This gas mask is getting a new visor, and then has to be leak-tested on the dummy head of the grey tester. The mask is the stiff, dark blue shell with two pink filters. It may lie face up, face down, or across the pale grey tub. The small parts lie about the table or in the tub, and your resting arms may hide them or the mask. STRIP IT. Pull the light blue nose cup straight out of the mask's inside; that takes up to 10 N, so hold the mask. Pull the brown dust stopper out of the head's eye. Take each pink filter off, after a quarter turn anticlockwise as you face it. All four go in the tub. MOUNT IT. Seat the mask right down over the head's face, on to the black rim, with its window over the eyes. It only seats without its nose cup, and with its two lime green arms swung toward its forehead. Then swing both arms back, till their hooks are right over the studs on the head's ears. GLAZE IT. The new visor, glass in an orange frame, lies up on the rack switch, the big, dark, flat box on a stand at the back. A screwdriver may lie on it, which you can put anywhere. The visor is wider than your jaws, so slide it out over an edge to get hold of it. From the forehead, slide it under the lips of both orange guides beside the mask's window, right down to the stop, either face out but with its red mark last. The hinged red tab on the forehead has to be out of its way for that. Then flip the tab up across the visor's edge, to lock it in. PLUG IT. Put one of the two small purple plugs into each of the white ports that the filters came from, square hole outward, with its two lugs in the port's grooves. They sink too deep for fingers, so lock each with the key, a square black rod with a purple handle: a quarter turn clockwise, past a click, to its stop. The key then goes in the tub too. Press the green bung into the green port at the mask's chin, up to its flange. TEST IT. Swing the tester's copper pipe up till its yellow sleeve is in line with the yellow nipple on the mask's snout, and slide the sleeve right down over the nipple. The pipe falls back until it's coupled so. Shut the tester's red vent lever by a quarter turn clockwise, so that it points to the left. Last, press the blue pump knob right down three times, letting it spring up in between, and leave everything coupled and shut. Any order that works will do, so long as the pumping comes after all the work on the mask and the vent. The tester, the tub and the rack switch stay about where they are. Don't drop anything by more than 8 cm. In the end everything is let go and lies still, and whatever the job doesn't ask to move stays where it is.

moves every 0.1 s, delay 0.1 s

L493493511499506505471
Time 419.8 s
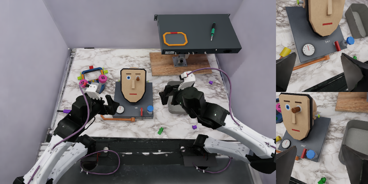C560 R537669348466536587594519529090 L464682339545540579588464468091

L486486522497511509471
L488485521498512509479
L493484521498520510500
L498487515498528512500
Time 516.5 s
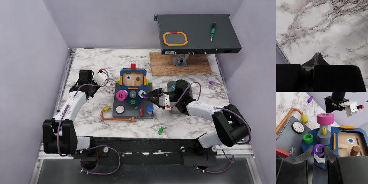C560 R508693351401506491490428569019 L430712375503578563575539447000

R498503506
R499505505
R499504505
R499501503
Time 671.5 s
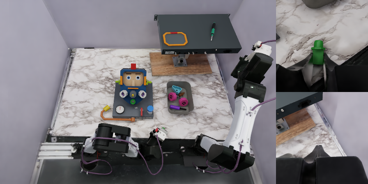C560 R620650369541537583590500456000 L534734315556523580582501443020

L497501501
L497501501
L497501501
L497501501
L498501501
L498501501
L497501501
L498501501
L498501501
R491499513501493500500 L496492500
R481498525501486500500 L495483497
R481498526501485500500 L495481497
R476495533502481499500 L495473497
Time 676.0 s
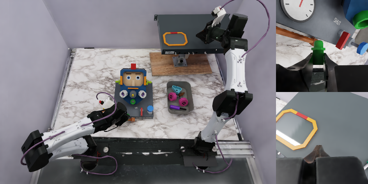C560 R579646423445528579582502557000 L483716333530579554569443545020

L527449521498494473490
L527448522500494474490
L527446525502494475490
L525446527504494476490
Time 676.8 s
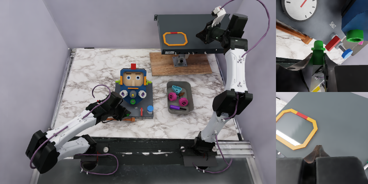C560 R579647423445528579582502557000 L484713337537584539552446567020

L523449526509495481490
L522450523511497482490
L522451522513498483490
L521452522513498484490
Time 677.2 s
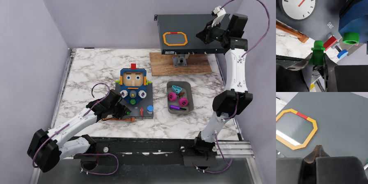C560 R579647423445528579582502557000 L485712339538585537548448571020

L520452523514498485490
L520452523514498485490
L518455521514498486490
L515465517512499488490
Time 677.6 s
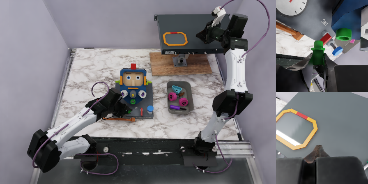C560 R579647423445528579582502557000 L487708340541582539545444570020

L511477513509499491490
L508486510506500494490
L506492508504500497490
L504495505503500498490
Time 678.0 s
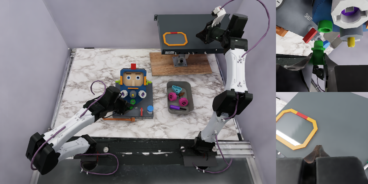C560 R579647423445528579582502557000 L489701343547576545539436566020

L502498503
hold
L499503500
L499504499
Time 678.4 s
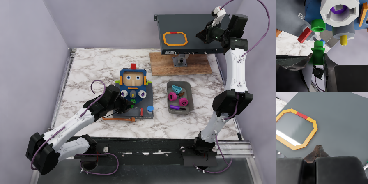C560 R579647423445528579582502557000 L490700344549573548537433565020

L499504498
L499504498
L499503498
L499503499
L499503499
L499503499
L499502498
L499502498
L499502498
L500504502500500501490
L501506505501499502490
L501506505
L501506507
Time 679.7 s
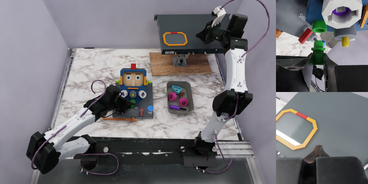C560 R579647423445528579582502557000 L490701345548574547538434565020

L501505509
L500504509
L500507508
L499508508
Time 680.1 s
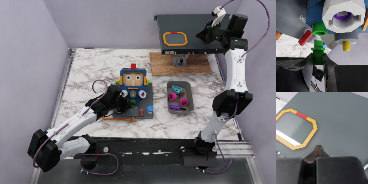C560 R579647423445528579582502557000 L491702346548574546538435566020

L498508507
L499506506
L500503504
L500502503
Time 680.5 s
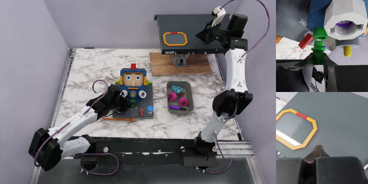C560 R579647423445528579582502557000 L491704347547575547538435566020

L499502502
L499502502
L499502502
L499501502
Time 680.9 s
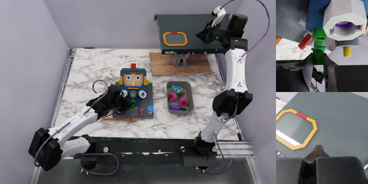C560 R579647423445528579582501557000 L491704347548574547538434565020

hold
hold
hold
hold
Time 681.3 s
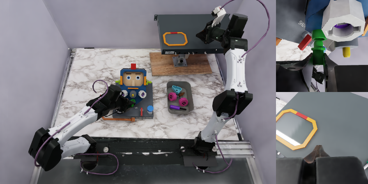C560 R579647423445528579582501557000 L491704347548574548538433564019

L499501501
L499501502
L499501502
L500501502
L500501502
L501501502
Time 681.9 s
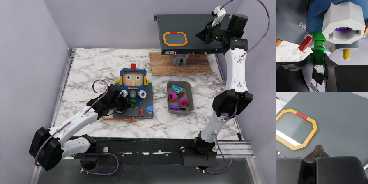C560 R579647423445528579582501557000 L490705348547574548538434565019

L501501502
L500502502
L500504503
L500505504
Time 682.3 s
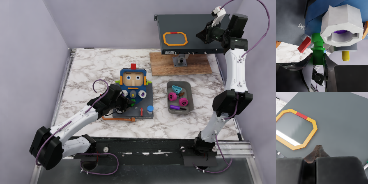C560 R579647423445528579582501557000 L490705349547574549538433564019

L500507505
L500508506
L500507505
L500507506
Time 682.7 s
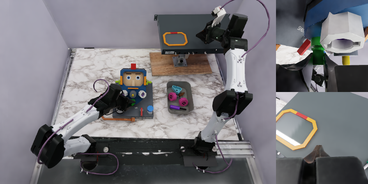C560 R579647423445528579582501557000 L491706350548574548538433564020

L500508506
L500508507
L500508507
L500508507
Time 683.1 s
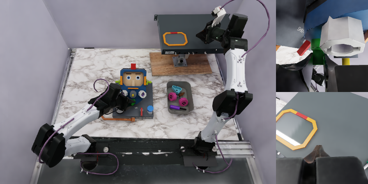C560 R579647423445528579582501557000 L491707351549573547538433564020

L500507506
L500506506
L499506506
L500507506
L500507506
L500507506
L500507507
L499507506
L500507506
L500506506
L499507506
R497503505 L499506505500498502514
R494505510501500499500 L499505503500498502511
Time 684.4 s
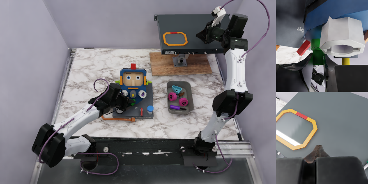C560 R579647423445528579582501557000 L491707351549573547538433564020

R492507514502500499500 L499504501500498502509
R489508517503500499500 L499499497
R490506517504500500500 L499494494
R491506517504501500500 L497492493
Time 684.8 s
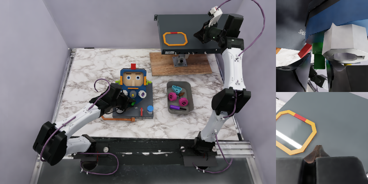C560 R577649426445527579582500557000 L491708352548574547538435565031

R491510517503501500500 L498488489
R491513518502501500500 L499487484
R491516518502501500500 L500487481
R491516519 L500486482
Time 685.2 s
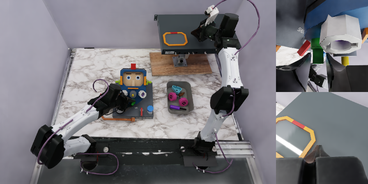C560 R574649431445524580582497557000 L490706350547573549538433564031

R494515512 L500485483
R497513506498500501500 L500484485
R499509501 L501484488
R500509499497500501500 L501486491
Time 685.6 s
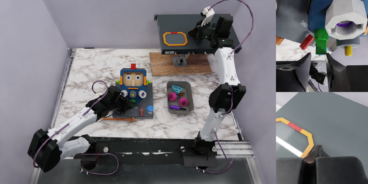C560 R572653435445524580582496557000 L490704346547574548539434564031

R499511498496500501500 L501489494
R499513497495500501500 L501490495
R499516496494500501500 L502490496
R499518495493500501500 L503489496
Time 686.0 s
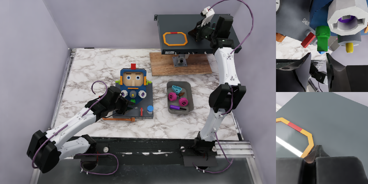C560 R572653435445524580582496557000 L489703345546575548539435565031

R499519494493500501500 L503489497
R499516495493500501500 L503489497
R499513495494500501500 L501493499
R499510495495500501500 L500498499
